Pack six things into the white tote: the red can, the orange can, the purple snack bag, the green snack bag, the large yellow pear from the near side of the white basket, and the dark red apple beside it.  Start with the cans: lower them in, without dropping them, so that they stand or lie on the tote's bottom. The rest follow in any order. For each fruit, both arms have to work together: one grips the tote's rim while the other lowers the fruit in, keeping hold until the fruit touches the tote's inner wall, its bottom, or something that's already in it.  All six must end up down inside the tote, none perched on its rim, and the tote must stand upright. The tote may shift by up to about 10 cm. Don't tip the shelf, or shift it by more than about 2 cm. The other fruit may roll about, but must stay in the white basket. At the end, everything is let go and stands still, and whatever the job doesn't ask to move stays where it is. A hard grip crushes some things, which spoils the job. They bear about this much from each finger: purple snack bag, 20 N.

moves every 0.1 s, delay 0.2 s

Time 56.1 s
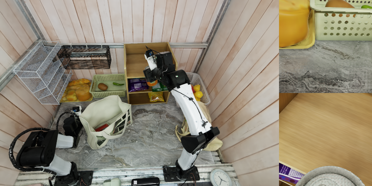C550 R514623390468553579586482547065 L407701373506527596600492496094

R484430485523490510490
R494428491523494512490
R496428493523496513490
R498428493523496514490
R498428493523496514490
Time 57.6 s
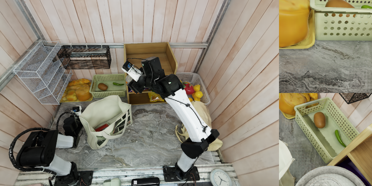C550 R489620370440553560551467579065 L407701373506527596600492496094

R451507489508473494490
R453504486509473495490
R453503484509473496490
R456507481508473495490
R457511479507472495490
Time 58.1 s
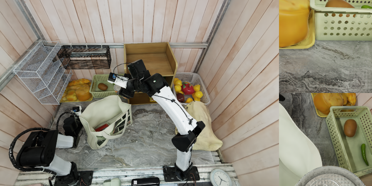C550 R473630365432561541519461590065 L407701373506527596600492496094

R462515475505473494490
R467519471504474492490
R474524470503475492490
R478527471502476492490
R482535480501478492490
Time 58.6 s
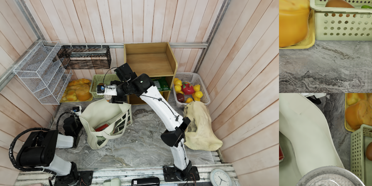C550 R460638357431569522485457589065 L407701373506527596600492496094

R483543488501478492490
R484544494500481492490
R484547497500481491490
R483546497500481491490
R484540497500482492490
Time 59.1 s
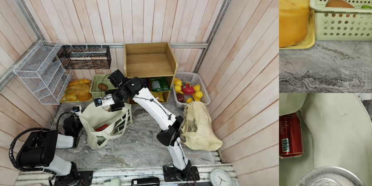C550 R456651351438578507459460582065 L407701373506527596600492496094

R485538496499486492490
R487539495498489492490
R489542494497492490490
R494546498497496488490
R497548502498500486490
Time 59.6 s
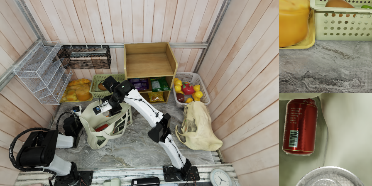C550 R452668351449586497442468575065 L407701373506527596600492496094

R502549504498502485490
R505549508500504487490
R507548511502505489490
R507543512504506491490
R504521512506505496490
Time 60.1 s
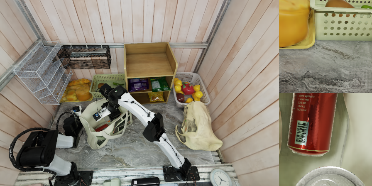C550 R452687353464593494437480575065 L407701373506527596600492496094

R501503515509505502490
R501497514509504504490
R504500512507504503490
R504503511506504501490
R504506510505504500490
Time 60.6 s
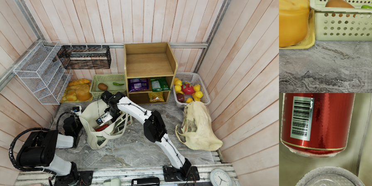C550 R454700355470596498437482576065 L407701373506527596600492496094

R505508510504504500490
R507510509503504499490
R508512509502504499490
R509514509502504498490
R509515509502504498490
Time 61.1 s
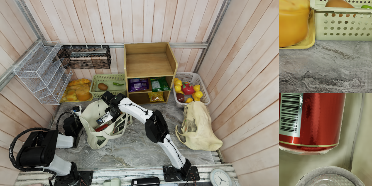C550 R454701357468595504438476575065 L407701373506527596600492496094

R509515508501504497490
R509515508500504497490
R509515507499504497490
R509515505499503496490
R509515504499503496490
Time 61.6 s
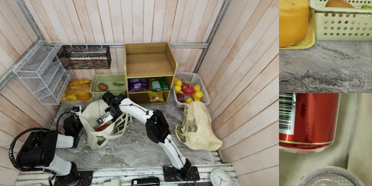C550 R454701358466594506439473575065 L407701373506527596600492496094

R509515503499503496490
R509515503498503496490
R509514502498503496490
R509513501498502496490
R508513501498502496490
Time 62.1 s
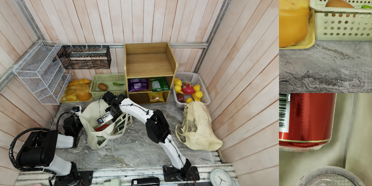C550 R454701359466594508440472575065 L407701373506527596600492496094

R509512500498502496490
R509511500498502495490
R510511500498501495490
R510510500498501495490
R510510500498501495490
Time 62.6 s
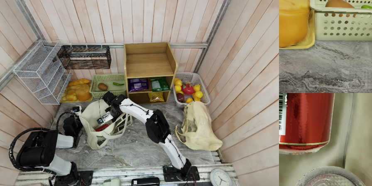C550 R453702359465593508441472575065 L407701373506527596600492496094

R509510500498501495490
R508509500498501496490
R507509500498501496490
R506509500498501496490
R506508499498501497490
R504508498498500497490
R503508497498500497490
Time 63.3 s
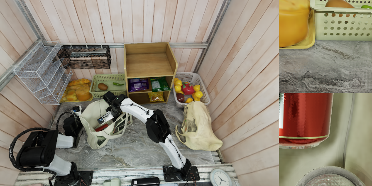C550 R454702360466594509441472576065 L407701373506527596600492496094

R502507495498500498490
R501506495497499498490
R501505495497499498490
R501505495497499498490
R502504494
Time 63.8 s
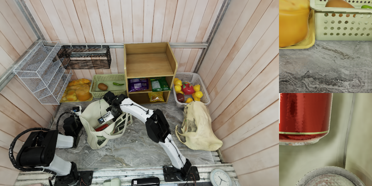C550 R455703361467594509442472576065 L407701373506527596600492496094

R502504494
R502504494
R502504494
R502504494
R502504494
R502503494
R502504494
R502503494498500499514
R502503494498500499513
R500501495498499500509
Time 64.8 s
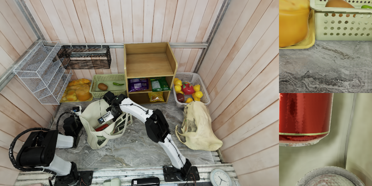C550 R455703361468594509441473576066 L407701373506527596600492496094

R492493495499498504500
R492492495499498504500
R492493495499498504500
R488480489497497504500
R484467484495496505500
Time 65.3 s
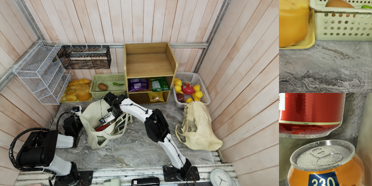C550 R457706361472596508441476577077 L407701373506527596600492496094

R479455482495495505500
R477446483497495509500
R477443478497494511500
R482449476497494511500
R483449481498494513500
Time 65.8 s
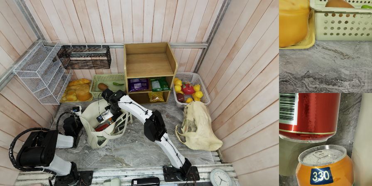C550 R455696358471596501440481577077 L407701373506527596600492496094

R483448486500494516500
R482449490502495517500
R485445493504496519500
R488438496505497521500
R490433497507498521500
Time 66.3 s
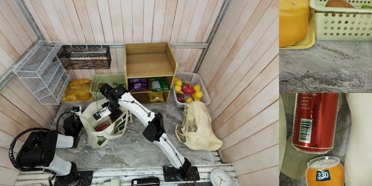C550 R453683352462592494438480576077 L407701373506527596600492496094

R493421497508501523500
R494428499509502521500
R496423497509504522500
R496427497508505521500
R498424499508509522500
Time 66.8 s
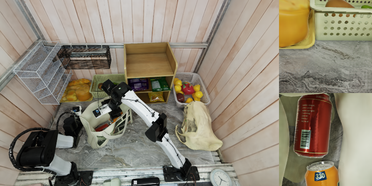C550 R453673350453588493442475577077 L407701373506527596600492496094

R501421500507512523500
R501423501507512523500
R504421508508516524500
R508423513508519524500
R505435513508515521500
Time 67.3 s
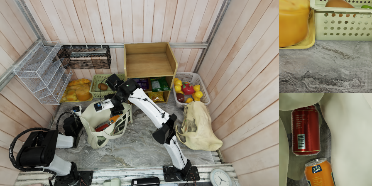C550 R457658349444583500456470584077 L407701373506527596600492496094

R513444515509516518500
R522453517509517515500
R528459517509518513500
R531459520510518513500
R531461519511517512500
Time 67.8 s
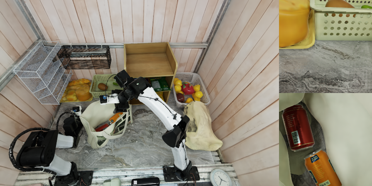C550 R466652352440579509476472593077 L407701373506527596600492496094

R532466518511516511500
R533469518511515510500
R534470518511515509500
R534470518511515508500
R534470517511515508500 L494488499498504501500
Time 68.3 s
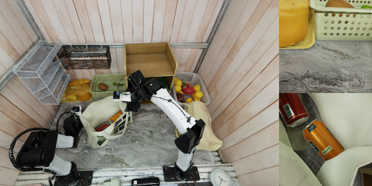C550 R483654356444581518496476597077 L407701373506527596600492496094

R535471517511515507500 L488477498496509502500
R536472517511515506500 L483466498495512504500
R536472517511515505500 L490461494493515504492
R536474516510514505500 L500470486488518504492
R537475515509514504500 L505477479484519504495
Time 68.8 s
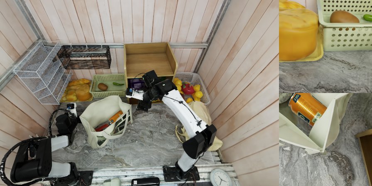C550 R500656360449583525516480597077 L400690374508526596600495493092

R526475511510510503500 L507490480485516502500
R525476510510510503506 L510490477485515502495
R528477510509510502506 L513488474485515501495
R535479511509512502500 L511475471486515502500
R529477511510511502500 L510475476490512502500
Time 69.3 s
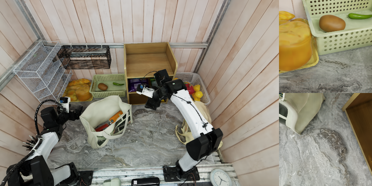C550 R514657364455584530531483594081 L399678370522536591597499477083

R528478510510510501500 L514478473490512502495
R529478511509510501500 L518483469488512502495
R536480512509512500500 L518475467487512503500
R529479511509510500500 L516477472491510502500
R528480511509510499505 L522481470491510502495
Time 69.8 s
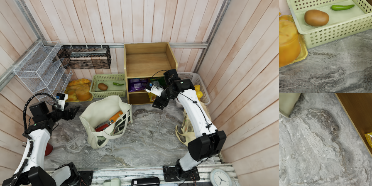C550 R527659367461586532545487588082 L401666363531546583594501465077

R530480511509510499505 L528489466489510502495
R537481513509512498500 L533484463488510503500
R530480514510510498500 L527485470492508503500
R530481514509510498500 L524492472492506503500
R533482516508510497500 L522500474491505503500
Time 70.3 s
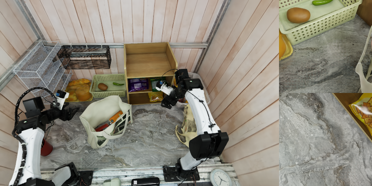C550 R542660368468589534558490581087 L409655355537553576589503455073

R539483518508512497500 L524500474491505504500
R544485521508514496500 L528497471493506506492
R543487520507514495500 L532497468493506507492
R542487521507513495500 L534498466492506507500
R542490524507514495505 L532501466491505508495
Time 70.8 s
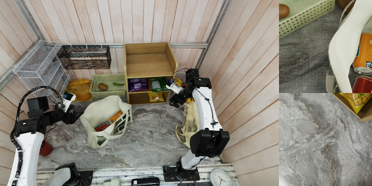C550 R557662370476591534571493570087 L419653347541560568584504446067

R541494525506514494505 L529503467491504508495
R540497527506515494500 L527505468491503509500
R537501530506515493500 L525506469491503510494
R536503533506515493500 L524506470492503510494
R535504536507515492500 L523506472492502511500
